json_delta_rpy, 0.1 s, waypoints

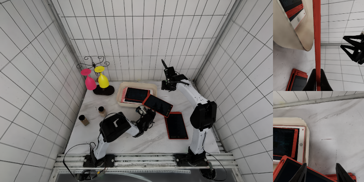R 481 -187 200, 51 -1 -86, -9 -99 -4, 50. L 334 -81 114, 86 -48 -16, 10 -14 98, 5. Camera -119 51 892, 63 0 -77, -1 -100 -1

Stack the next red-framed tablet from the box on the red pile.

{"right": {"position": {"x": 0.2, "y": -0.7, "z": 0.5}, "rotation": {"roll": 0.1, "pitch": -0.1, "yaw": -0.3}}, "left": {"position": {"x": -30.1, "y": -51.9, "z": 2.3}, "rotation": {"roll": 3.0, "pitch": 4.6, "yaw": -21.9}, "grip": 0.00}}
